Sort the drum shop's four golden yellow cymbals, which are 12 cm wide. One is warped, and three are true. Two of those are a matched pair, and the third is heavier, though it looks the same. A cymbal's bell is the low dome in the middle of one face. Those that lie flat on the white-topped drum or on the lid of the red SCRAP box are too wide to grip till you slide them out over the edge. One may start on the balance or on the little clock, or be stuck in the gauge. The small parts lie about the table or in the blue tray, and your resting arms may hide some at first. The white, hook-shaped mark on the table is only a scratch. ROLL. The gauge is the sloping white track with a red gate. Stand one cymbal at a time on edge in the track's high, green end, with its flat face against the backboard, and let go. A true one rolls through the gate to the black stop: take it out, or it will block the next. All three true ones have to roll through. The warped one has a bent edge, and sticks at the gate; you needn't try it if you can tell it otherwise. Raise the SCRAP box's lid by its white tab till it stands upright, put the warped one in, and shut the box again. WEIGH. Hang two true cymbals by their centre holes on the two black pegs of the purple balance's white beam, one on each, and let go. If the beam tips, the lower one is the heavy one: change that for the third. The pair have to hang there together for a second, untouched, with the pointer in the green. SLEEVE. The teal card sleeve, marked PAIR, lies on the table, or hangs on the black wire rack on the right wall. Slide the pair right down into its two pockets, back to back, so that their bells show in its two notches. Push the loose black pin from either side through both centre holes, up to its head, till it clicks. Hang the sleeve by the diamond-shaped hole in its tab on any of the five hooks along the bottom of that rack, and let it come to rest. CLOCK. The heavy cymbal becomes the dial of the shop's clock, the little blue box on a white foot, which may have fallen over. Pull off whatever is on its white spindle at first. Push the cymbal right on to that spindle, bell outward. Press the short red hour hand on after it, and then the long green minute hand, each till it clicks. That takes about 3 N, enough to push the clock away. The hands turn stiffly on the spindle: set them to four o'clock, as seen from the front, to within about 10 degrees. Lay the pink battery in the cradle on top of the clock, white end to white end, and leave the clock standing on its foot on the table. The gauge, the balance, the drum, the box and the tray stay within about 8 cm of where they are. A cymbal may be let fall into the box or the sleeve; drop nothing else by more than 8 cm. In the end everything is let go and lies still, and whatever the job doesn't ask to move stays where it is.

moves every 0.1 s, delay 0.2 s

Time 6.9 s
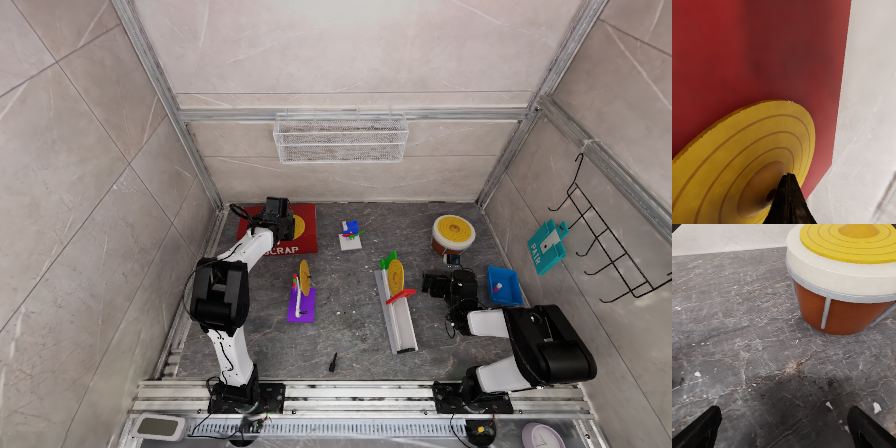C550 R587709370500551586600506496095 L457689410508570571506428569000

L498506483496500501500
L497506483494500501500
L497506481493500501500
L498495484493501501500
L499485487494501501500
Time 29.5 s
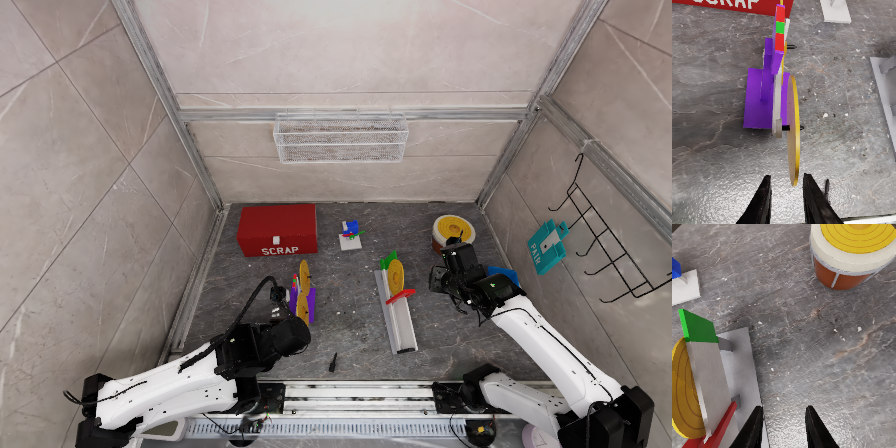C550 R570676349498581558599510488032 L471682318517576563598478500023

R476492496494499499500 L497493500502501504500
R473501497492498497500 L497493506503501505500
R464505498490495496500 L498491510504502506500
R474504499493497496500 L499492509503503506500
R484505499493499495500 L491491519501497509507
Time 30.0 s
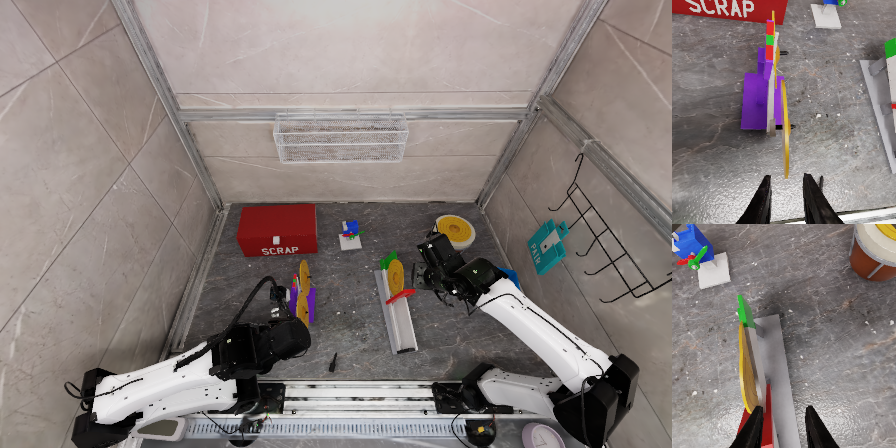C550 R556674349493586550599510496032 L471679318517575564598479497023

R490508498492500493500 L483490528499492513507
R493507499493500493500 L483492525498493512500
R496505499495500494500 L485490525497496511500
R500499498498501496500 L485487525497497510500
R500494499 L484481531498495509500
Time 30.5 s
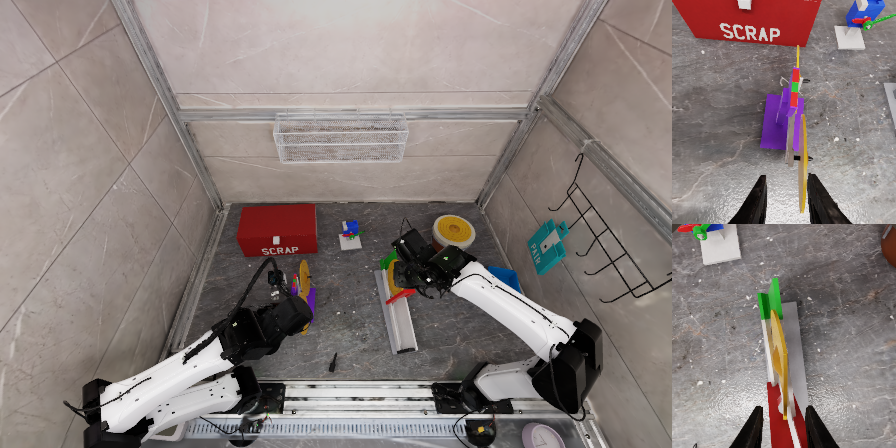C550 R549678349496591542600505499032 L466675327501576566599491508030

R500494500 L490485523498499507500
R502497500500501497500 L491489524500501507507
R503498499500501497500 L491489528502501506507
R503498499500501497500 L488482536505500504500
R503498499500501497500 L494484532505501503500
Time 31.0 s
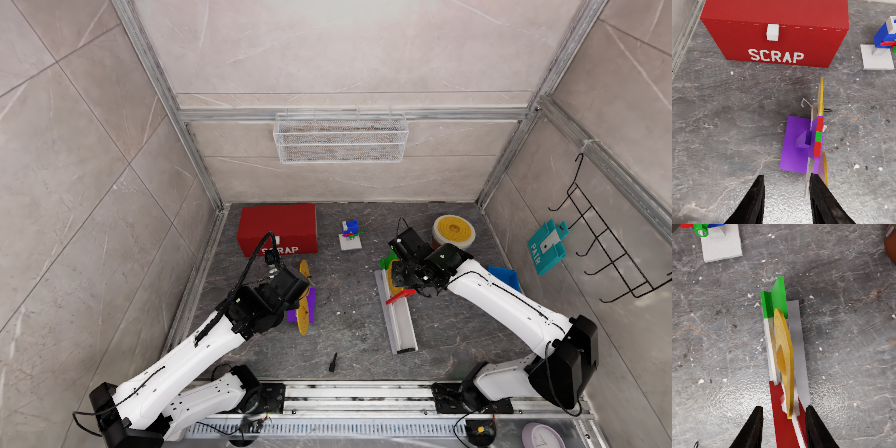C550 R548677350496591542600505499032 L460669338489575565599500517035

R503498499500501497500 L495486534507502502500
R503498499 L495487537509503502500
R503499500 L492485543512503502500
R502499500 L496487537511504501500
L497491539513505501507
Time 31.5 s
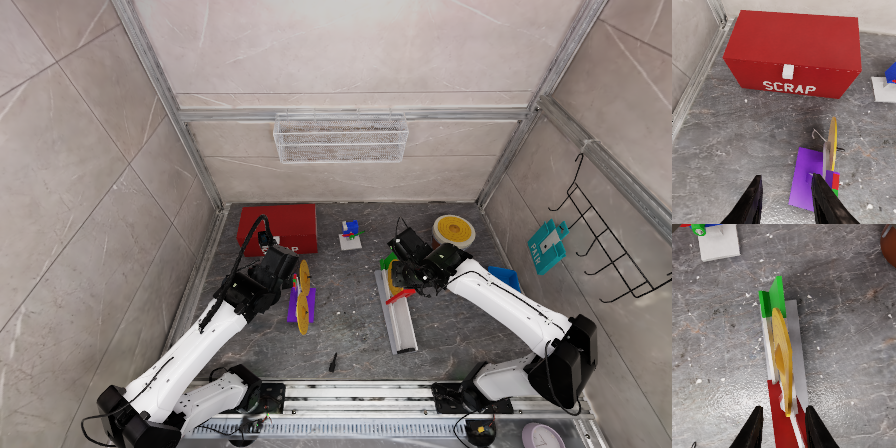C550 R548676349498591542600503498032 L454663352482568572598502522036

L496498542515506502507
L493501547516505502500
L494505550520507502500
L497505551523508501500
L500504544523509501500
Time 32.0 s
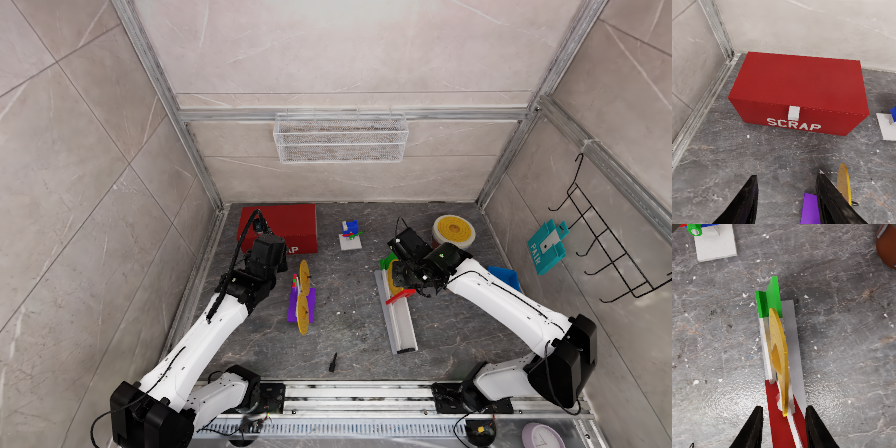C550 R549676349499591542600502498032 L448664367481555581598501522043

L504504543525510501500
L506504542528511501500
L506502535525510500500
L507506529522510500500
L508504525521510500500
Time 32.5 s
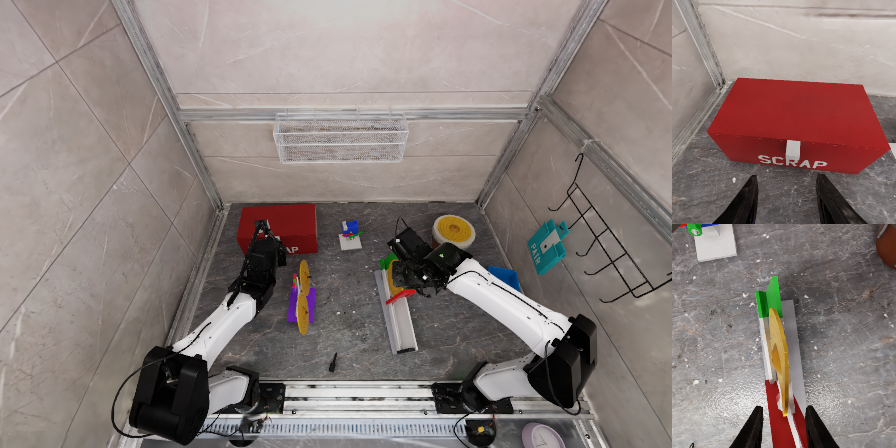C550 R549676349499591542600502498032 L446675379485539591599500516043

L507506521519509500500
L506511514512507500500
L505506508509506500500
L504504505506505500500
L502508503503504501500
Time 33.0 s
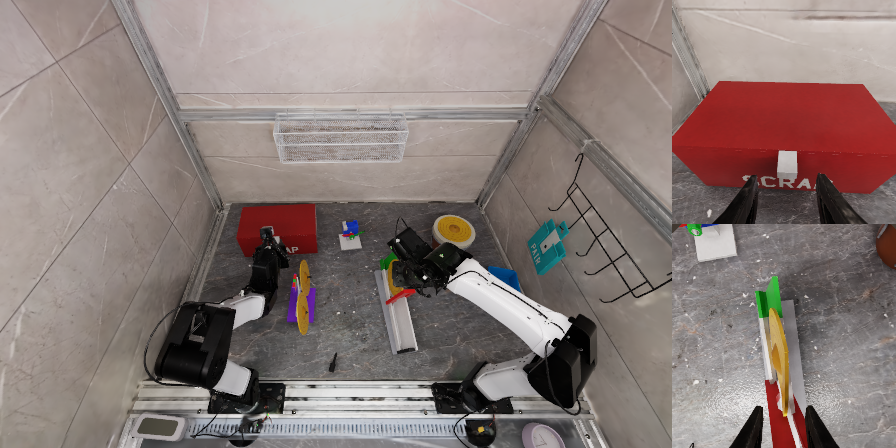C550 R549676349499591542600502498032 L447685387490527596599499510043

L502511502501504501500
L502512500500503501500
L502512500499503501500
L502512499499503501500
L501512499499503501500
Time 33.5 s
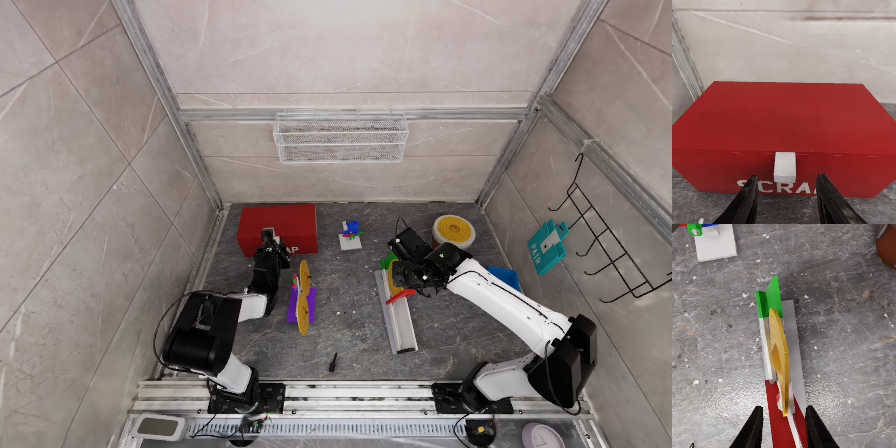C550 R549676349499591542600502498032 L447688388491526596600499509043

L501513499499503501500
L501511499499503501500
L502508499500503501500
L502505499500503500500
L502504499500503500500
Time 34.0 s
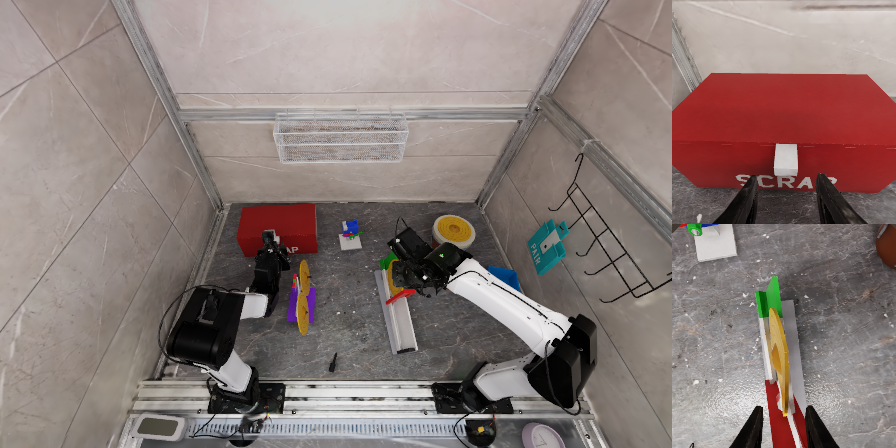C550 R549676349499591542600502498032 L447691388491527596600500509043

L502504499500503500500
L502505499500503500500
L502504499
L501503499
hold
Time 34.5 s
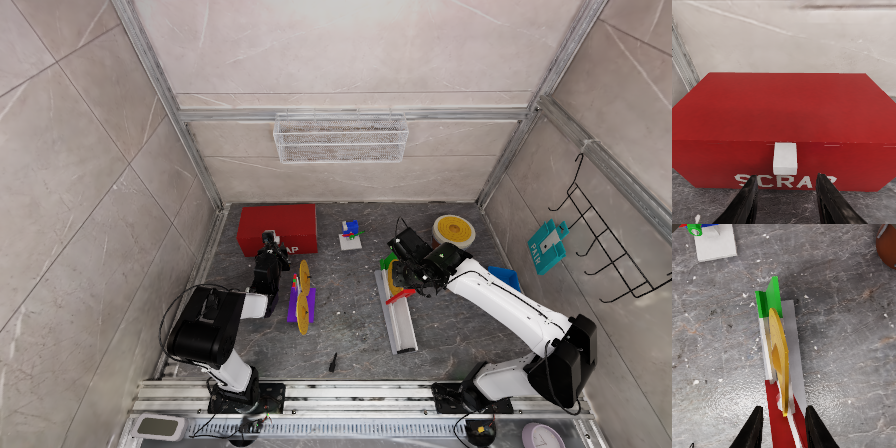C550 R549676349499591542600502498032 L447692388493528596600499508043

hold
hold
hold
hold
hold
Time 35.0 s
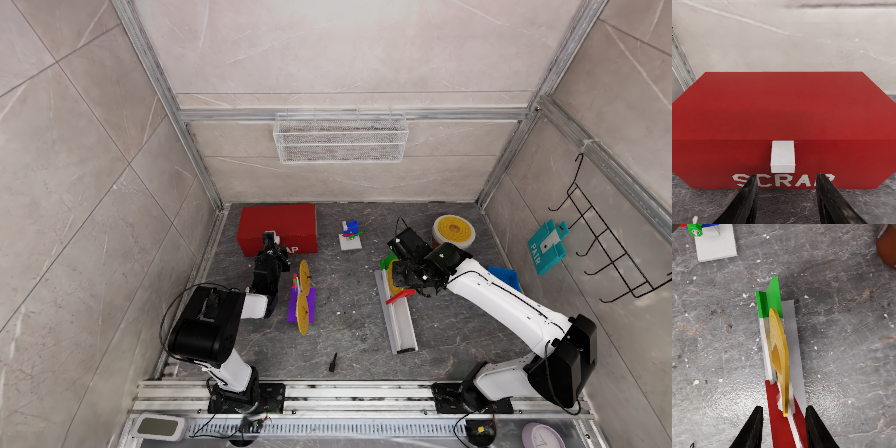C550 R548676349499591542600503498032 L447692388494527596600499506043

L500500502500500500495
L500500505501501500495
L499502512501501501495
L498503518501501501495
L498500522502500500495
L498495522
L499493517
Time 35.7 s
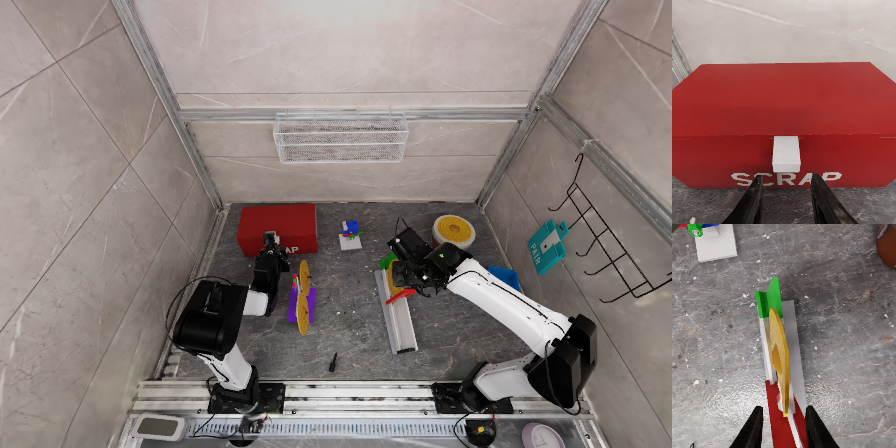C550 R548676349499591542600503498032 L446696391494529595600501506034

L500493512
L501492508
L501492507
L501491507502500500495
L501492506502500500495
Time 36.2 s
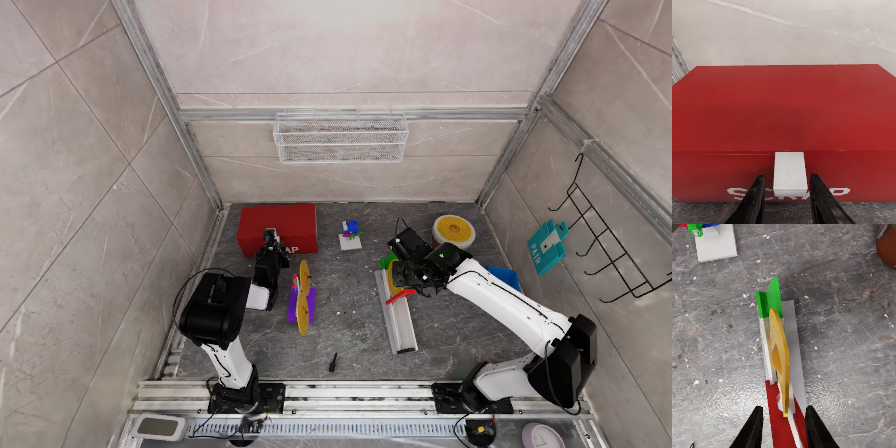C550 R548676349499591542600503498032 L446696394494528596600500506033

L501493506502500500495
L501495504501500500495
L501498502500500500495
L500500501499500500495
L500501500499500500495
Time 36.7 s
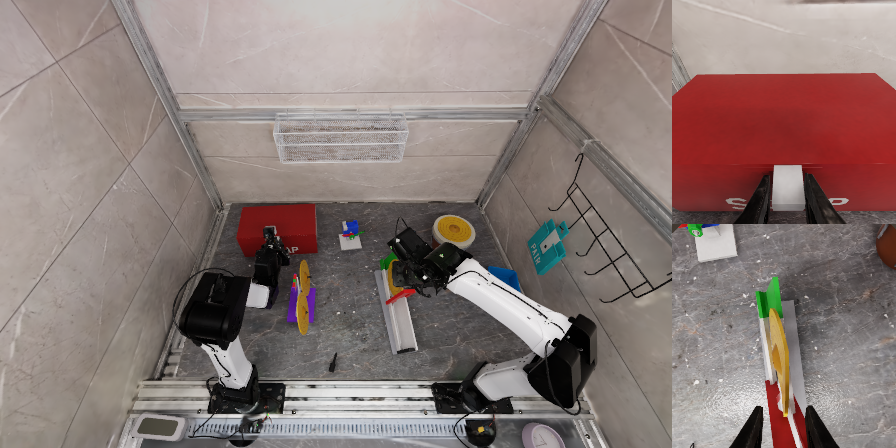C550 R548676349499591542600503498032 L446694396494526596600500506023

L500502499499500500495
L500502499499500500495
L500502499499500500495
L500502499499500500495
L500502499499500500508
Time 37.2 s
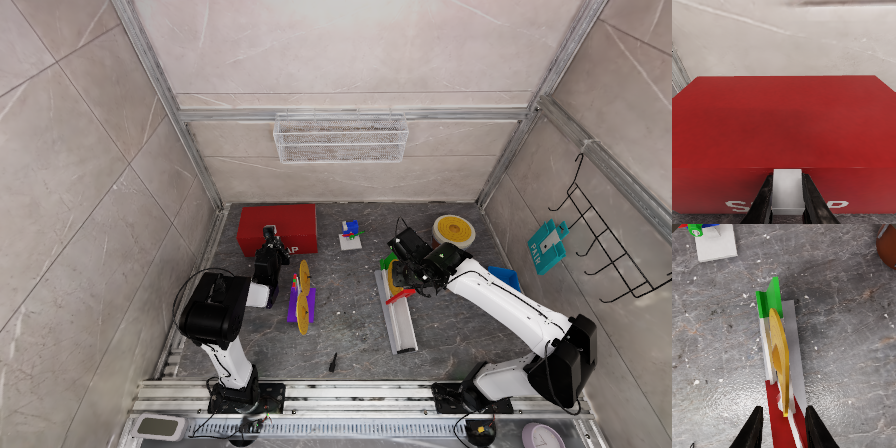C550 R548676349498591542600503498032 L446694396494526596600500506020

hold
L500502499
hold
L500504499498500500500
L500506498497500500500
L500505497495500501500
L500504496494500501500
L500500496492500501500
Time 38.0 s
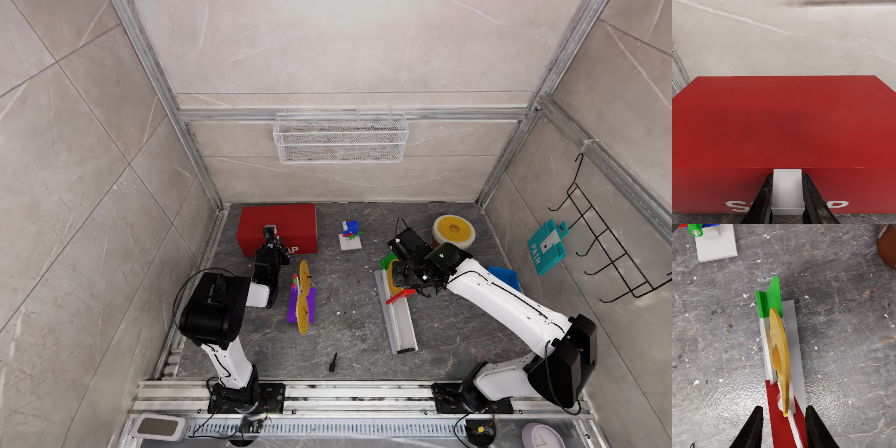C550 R548676349498591542600503498032 L446694396494526596600500506020

L500496495491500501500
L500486497491500501500
L499478499492500501500
L499468503494500500500
L499458508
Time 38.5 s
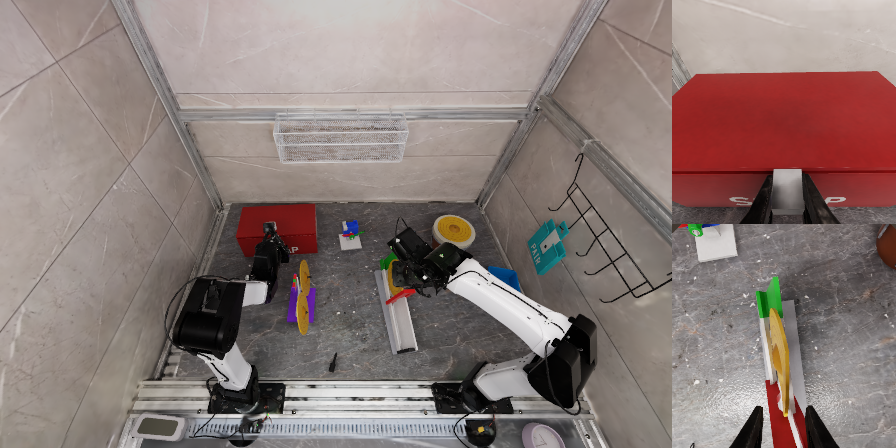C550 R548676349498591542600503498032 L446691396494536593600501507020

L499450515
L498443521503501500500
L498436529506501500500
L498430535509501500500
L497427541512500500500
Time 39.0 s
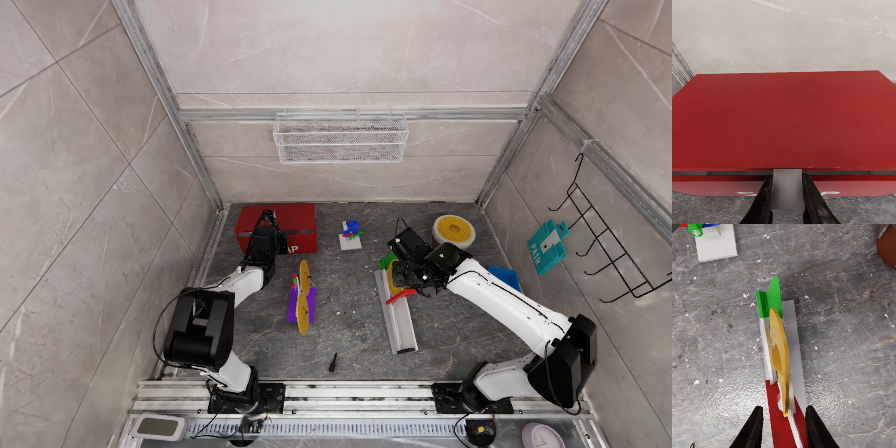C550 R548676349498591542600503498032 L446685397494549587600502506020

L497432545512500500500
L498445545510500500500
L498457544507501500500
L498469544503500500500
L498478544
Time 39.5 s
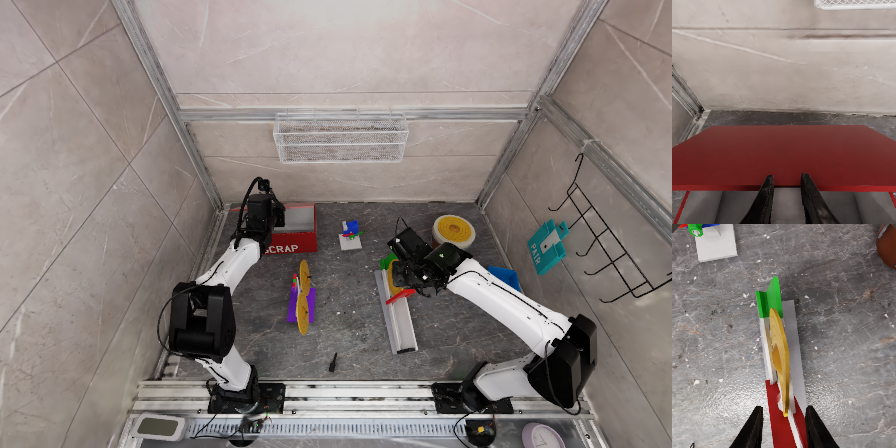C550 R548676349498591542600503498032 L445663413493544589600501507020

L498487543
L498493538499501499500
L498499529
L499501524
L499503521
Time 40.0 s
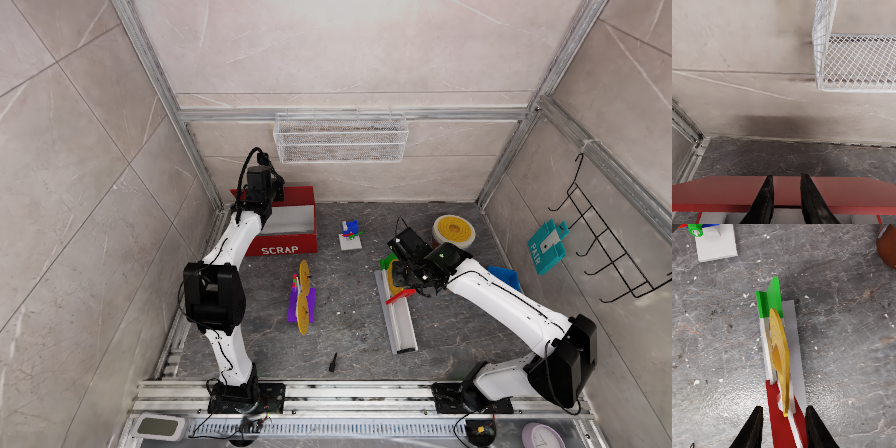C550 R548676349498591542600503498032 L444654427493543590600501507020

L499503522
L499504517
L499504515
L499505513
L499504515
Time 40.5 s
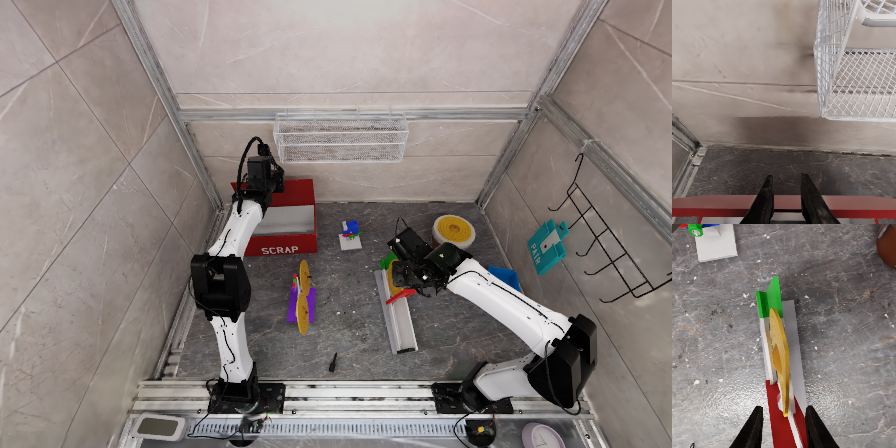C550 R548676349498591542600503498032 L443653434494544589600501507020

L499504514
L499504514501500500500
L499503514502500500500
L499503512
L500503510
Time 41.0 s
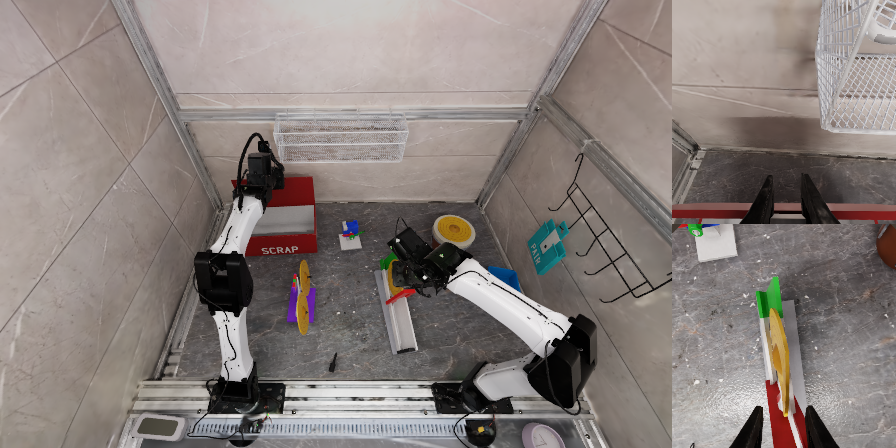C550 R548676349498591542600503498032 L443652437494545589600501507020

L500503508
L500503507
L500503507
L500503506
L500503506
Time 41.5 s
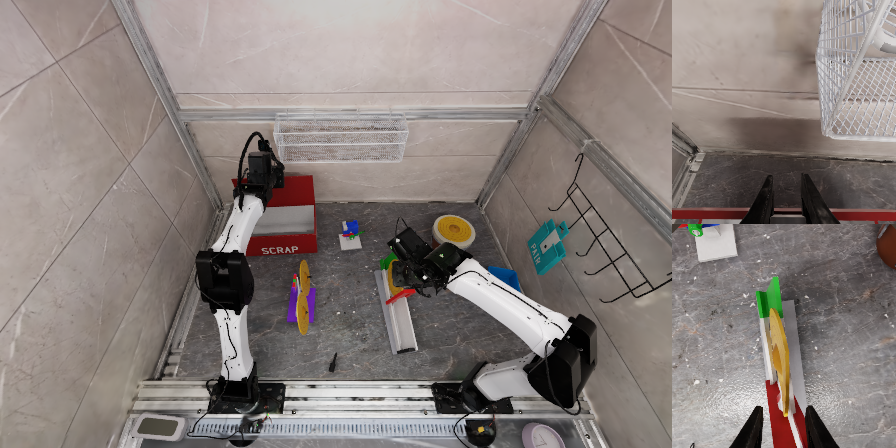C550 R548676349498591542600503498032 L443652439494544590600501507020

L500503504
L500503503
L500503502
L500503501
L500503500
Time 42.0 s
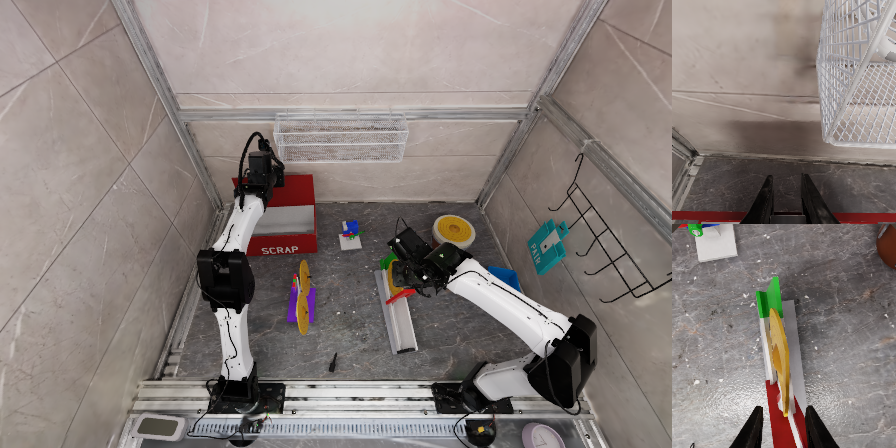C550 R548676349498591542600503498032 L443652440494543590600501507020

L500503499
L500503499
L500503499
L500503499
L500503499
L500503499
L501503499
L501503499
L501503499
L500503499
L500503499
L501503499
L500503499
L500503499
R501501500499499500500 L500507498496500500500
R501502500497498500500 L500512497494500499500
R500504505497498500500 L500511499493500499500
R500505510497498501500 L500511501492500499500
R501509512 L500507504493500499500
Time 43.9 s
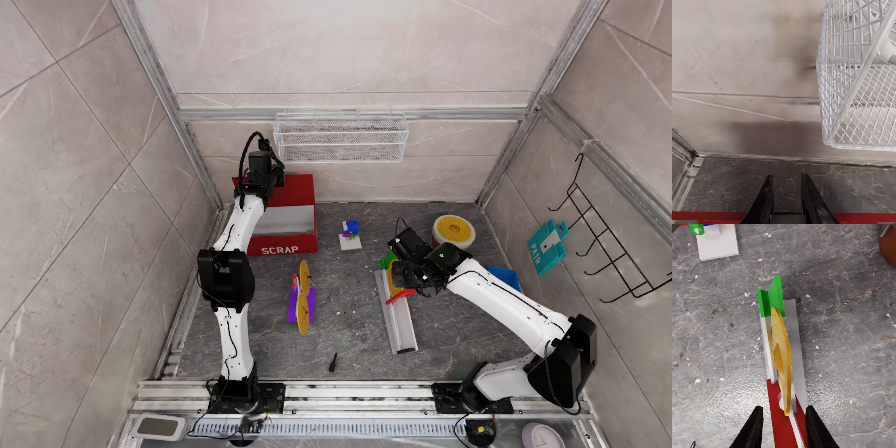C550 R548676349498591541600503499032 L443652440494543590600500507020

R502512513499500500500 L500504505496499499500
R501513509 L500504502497499499500
R502515506498500499500 L500504500
R504514502 L500504500
R505513500497500498500 L500503500
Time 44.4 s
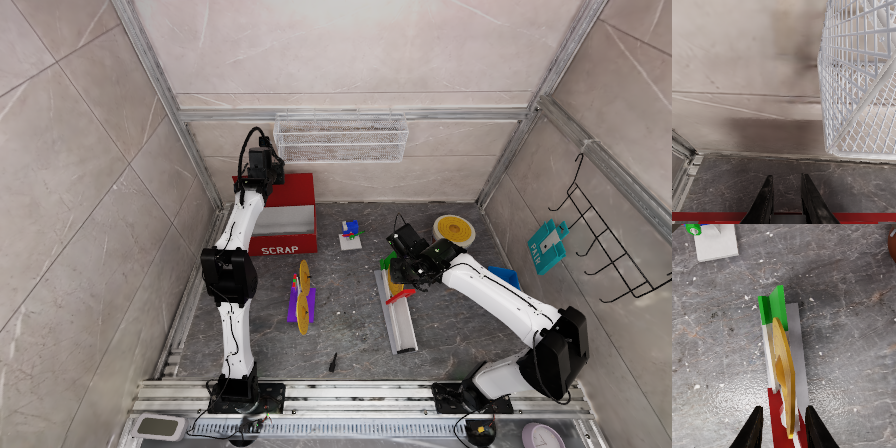C550 R547679353497592540600504499032 L443652442494546589600501506020

R505511499 L500503500
R505509499 L500503500
R505509499 L500503499
R505509499 L500504499
R505509498498499498468 L500503499
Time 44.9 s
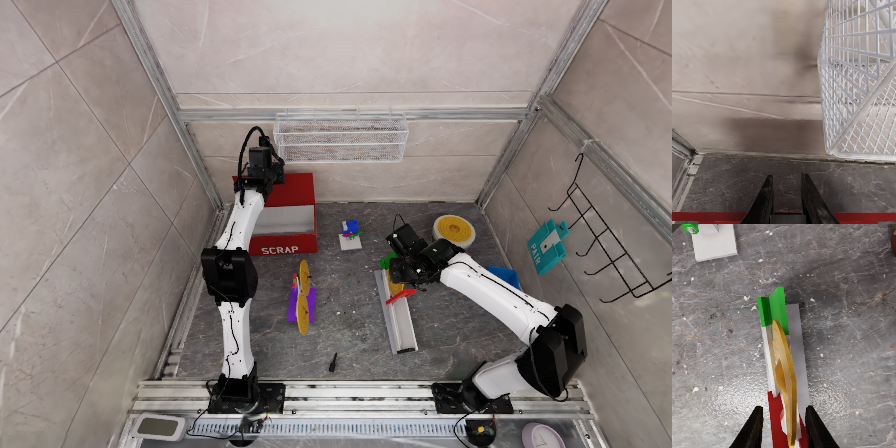C550 R547681354497592539600504499032 L443652442494546588600501506020

R504507498498500498468 L500503499
R502504499499500499488 L500503499
R503504499 L500503499
R503504499 L500503499
R504504499 L500503499
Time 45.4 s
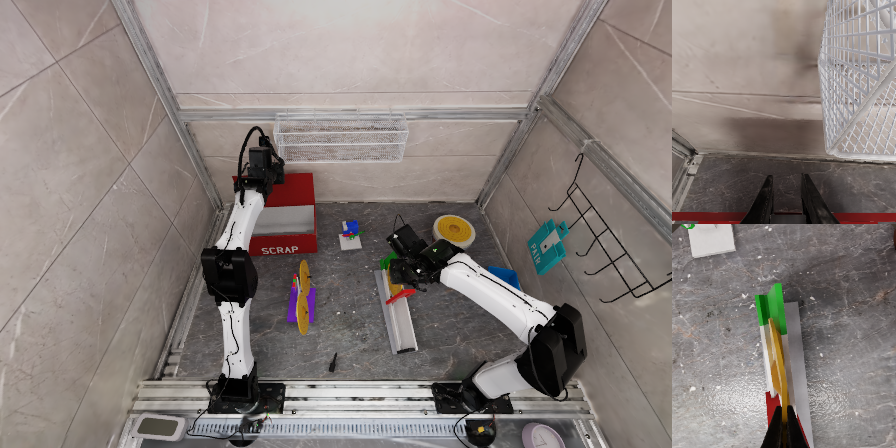C550 R548682353497592538600504499003 L443652442494546588600500506020

R504504499 L500503499
R504504499 L500503499
R504504499 L500503499
R504504499 L500503499
R504504499 L500503499
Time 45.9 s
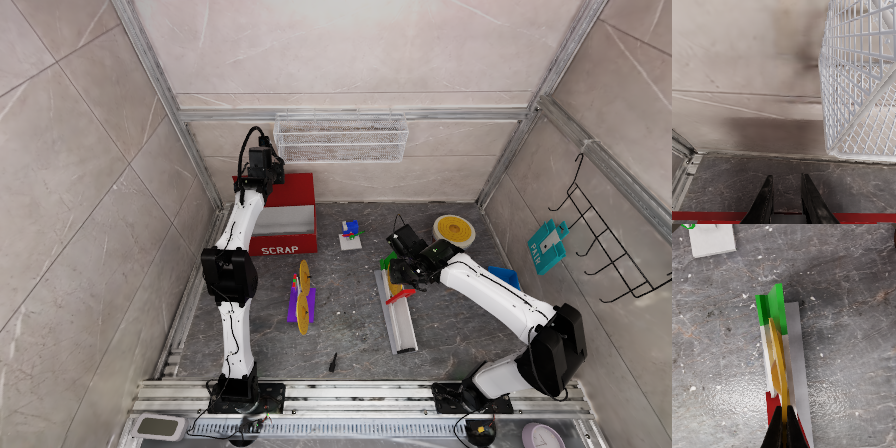C550 R548682353496592538600504499003 L443652442494547588600500507020

R504504499 L500503499
R504503501499500498498 L500503499
R504502504498500498498 L500503499
R505499506498500497498 L500503499
R505496508497500496498 L500503499
R508489504496501495498 L500503499
R510482500496502494498 L500503499
R512468495497501494498 L500503499
R513456491498500494498 L500503499
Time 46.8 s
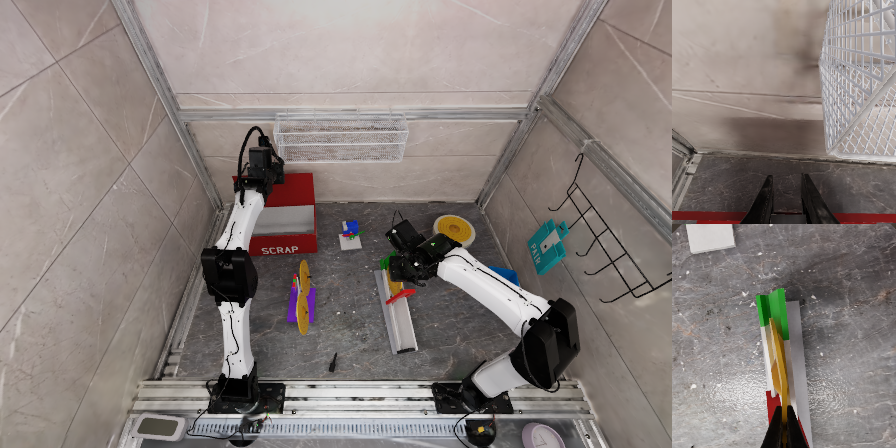C550 R547681355497594533600503500003 L443652442494547588600500507020

R513460491499500495498 L500503499
R512465493500501496498 L500503499
R512471494500501496498 L500503499
R511471498502501497498 L500503499
R509472500503501498498 L500503499
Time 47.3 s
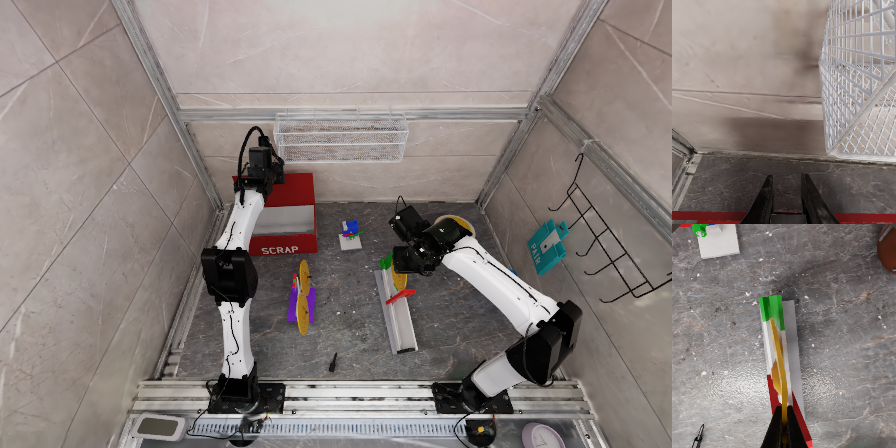C550 R549668353499595531600501500003 L443652442494547588600500507020

R509476500503501499498 L500503499
R508480501503501498498 L500503499
R506483502503501499498 L499503499
R504484503504501499498 L499503499
R504484504504501500498 L500503499
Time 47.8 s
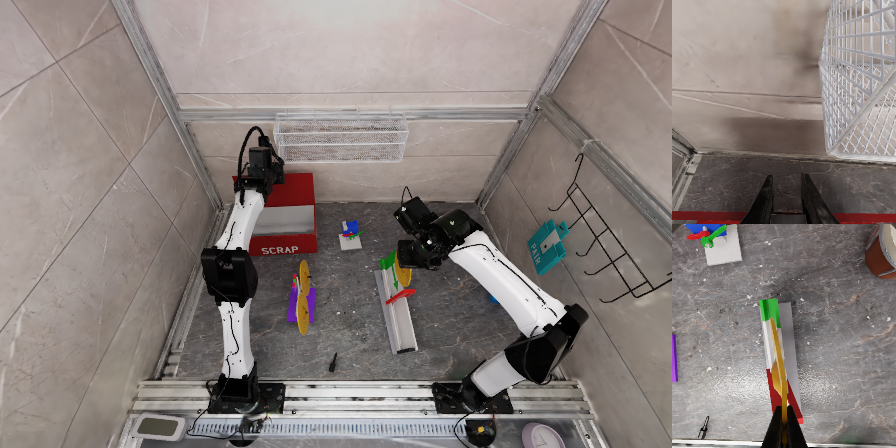C550 R550661353498594533600502500003 L443652442494547588600500507020

R504483505505501500498 L500503499
R503483506505502500498 L500503499
R503485505504501500498 L500503499
R503488504503501499498 L500503499
R504490502503501499498 L500503499
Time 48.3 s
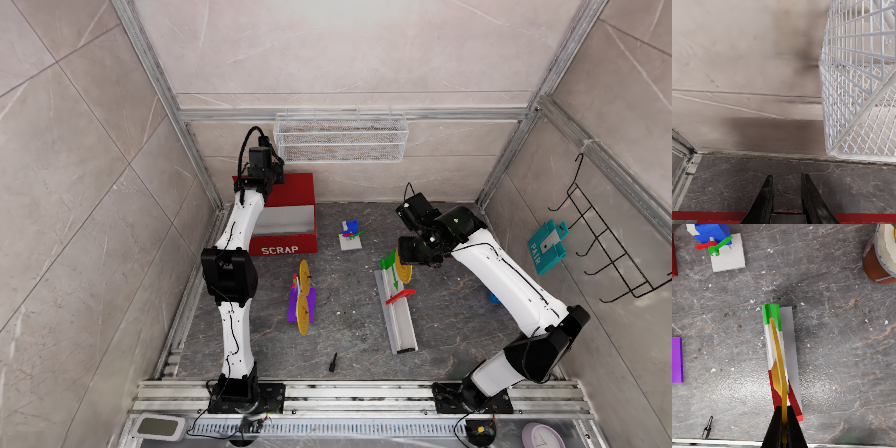C550 R550658354497594535600503500003 L443652442494547588600500507020

R504491502503501499498 L500503499
R504491502503501499498 L500503499
R504491502503501499498 L500503499
R504492502503501499498 L500503499
R503494501 L500503499
R502496500 L500503499
